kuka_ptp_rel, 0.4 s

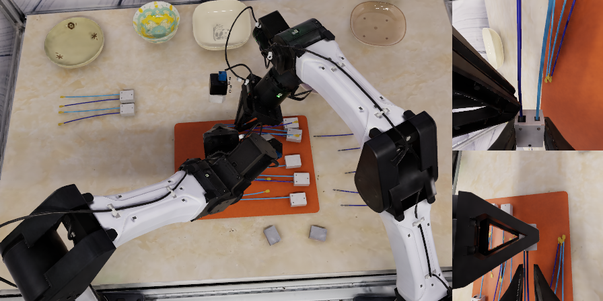R joints 29 136 124 -77 -38 -62, 361 14 108, -26 55 -79, 96 9 -25, 12. L joints -51 104 58 -11 -44 46, 345 56 88, 81 10 -58, -57 -4 -82, 24. Camera 6 12 853, 37 4 -93, 1 -100 -4

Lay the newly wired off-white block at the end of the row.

R: PTP_REL {A1 -2.00, A2 1.43, A3 7.38, A4 -7.73, A5 0.01, A6 -2.82}
R: GRIP(13.1)
L: PTP_REL {A1 0.05, A2 0.02, A3 0.27, A4 -0.11, A5 0.03, A6 0.04}
L: GRIP(0.0)
